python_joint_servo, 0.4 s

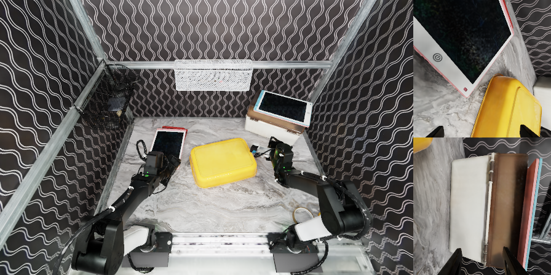R joints 10 87 34 36 15 -84, 429 -271 158, 95 -9 -28, 28 -6 96, 46. L joints -10 67 33 -12 12 -63, 308 221 104, 63 -30 -72, 51 -53 67, 93. Camera -119 58 882, 62 0 -78, 1 -100 0
right.servo_j([0.178, 1.514, 0.599, 0.620, 0.266, -1.458])
right.gripper.move(0.046)
left.servo_j([-0.169, 1.176, 0.573, -0.208, 0.208, -1.105])
left.gripper.move(0.093)

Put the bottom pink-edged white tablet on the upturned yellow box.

right.servo_j([0.151, 1.522, 0.602, 0.821, 0.243, -1.572])
right.gripper.move(0.047)
left.servo_j([-0.232, 1.177, 0.522, -0.157, -0.158, -1.907])
left.gripper.move(0.080)
